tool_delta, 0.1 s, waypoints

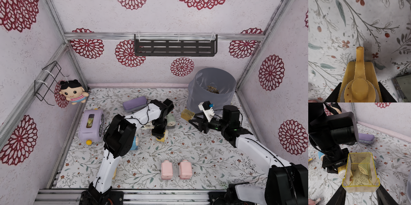R 202 679 463, -79 35 51, 58 16 80, 47. L 36 829 460, 8 100 -3, 25 1 97, 47. Camera 879, 0 76 65, 100 0 0

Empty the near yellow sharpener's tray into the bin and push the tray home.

R458486516501499487495 L501501510501500499490
